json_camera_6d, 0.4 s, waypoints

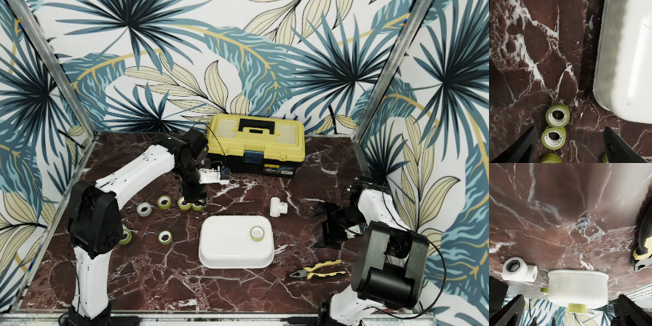R 220 209 862, -52 47 71, -3 82 -57, 89. L -132 99 900, 26 58 77, 11 78 -62, 69. Camera 883, 3 -62 -78
{"right": {"position": [0.220, 0.209, 0.862], "rotation": [0.851, 0.324, 0.413, -0.034, 0.820, -0.572], "gripper": 0.089}, "left": {"position": [-0.132, 0.099, 0.900], "rotation": [0.959, -0.246, -0.138, 0.111, 0.777, -0.620], "gripper": 0.069}}

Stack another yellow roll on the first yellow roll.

{"right": {"position": [0.220, 0.209, 0.861], "rotation": [0.851, 0.324, 0.413, -0.034, 0.819, -0.573], "gripper": 0.090}, "left": {"position": [-0.180, 0.116, 0.961], "rotation": [0.952, -0.216, -0.217, 0.027, 0.766, -0.642], "gripper": 0.070}}
